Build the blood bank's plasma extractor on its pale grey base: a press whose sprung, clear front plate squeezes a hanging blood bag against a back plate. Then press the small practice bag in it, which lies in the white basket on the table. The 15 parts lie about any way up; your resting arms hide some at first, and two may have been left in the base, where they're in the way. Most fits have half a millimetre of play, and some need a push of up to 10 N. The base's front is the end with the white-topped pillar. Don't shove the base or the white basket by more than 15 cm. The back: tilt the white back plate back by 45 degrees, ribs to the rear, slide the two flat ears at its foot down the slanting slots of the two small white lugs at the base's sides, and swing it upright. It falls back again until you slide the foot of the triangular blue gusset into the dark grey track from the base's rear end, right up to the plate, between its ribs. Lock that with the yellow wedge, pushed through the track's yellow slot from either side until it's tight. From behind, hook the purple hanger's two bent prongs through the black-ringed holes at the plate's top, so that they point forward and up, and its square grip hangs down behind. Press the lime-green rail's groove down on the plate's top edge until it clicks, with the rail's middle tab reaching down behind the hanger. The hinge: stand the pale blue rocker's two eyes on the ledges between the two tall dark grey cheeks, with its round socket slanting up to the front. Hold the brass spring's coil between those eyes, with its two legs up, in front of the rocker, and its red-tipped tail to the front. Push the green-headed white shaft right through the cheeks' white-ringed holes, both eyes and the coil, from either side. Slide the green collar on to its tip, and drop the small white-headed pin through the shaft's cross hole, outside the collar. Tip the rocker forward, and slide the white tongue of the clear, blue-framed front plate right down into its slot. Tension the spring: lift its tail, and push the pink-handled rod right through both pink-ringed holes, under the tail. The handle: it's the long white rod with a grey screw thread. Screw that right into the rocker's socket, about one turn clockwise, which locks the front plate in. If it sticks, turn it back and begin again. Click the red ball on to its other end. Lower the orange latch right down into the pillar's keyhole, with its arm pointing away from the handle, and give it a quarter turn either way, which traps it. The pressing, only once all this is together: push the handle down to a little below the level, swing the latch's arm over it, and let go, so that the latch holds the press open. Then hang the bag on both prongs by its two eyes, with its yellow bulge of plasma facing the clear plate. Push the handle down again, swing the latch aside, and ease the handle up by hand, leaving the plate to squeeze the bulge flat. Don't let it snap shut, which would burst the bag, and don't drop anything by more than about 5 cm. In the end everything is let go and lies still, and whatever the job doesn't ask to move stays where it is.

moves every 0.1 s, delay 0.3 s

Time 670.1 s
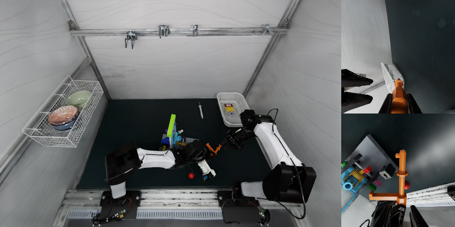C549 R567672338451587502559535427023 L556680330585547524451587503020

hold
hold
hold
hold
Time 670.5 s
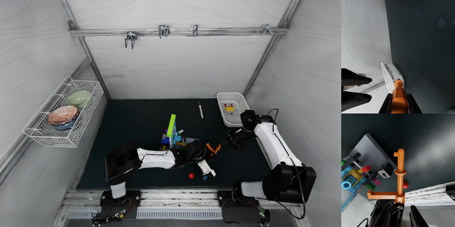C549 R567672337451587501560534427023 L556680330585547524451587503019

hold
L497497500494495500490
L493494500488491500490
L488490502478483500490
L485483503472477500490
L483473504469472498490
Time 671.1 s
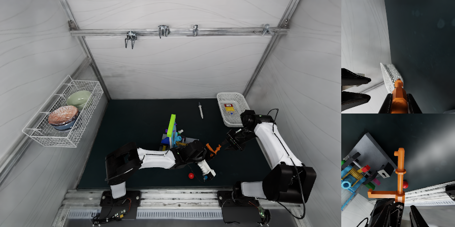C549 R567672337451587501560534427023 L556681330584548524451587500019

L482468504469470497490
L480471504469468497490
L478477503468466499490
L477480503469465499490
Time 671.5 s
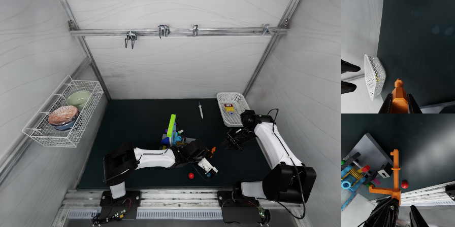C549 R567672337451587501560534427023 L552680331578557526451581468019

L476480503470464499490
L475478503471462498490
L475476503473461498490
L476476503474460497490
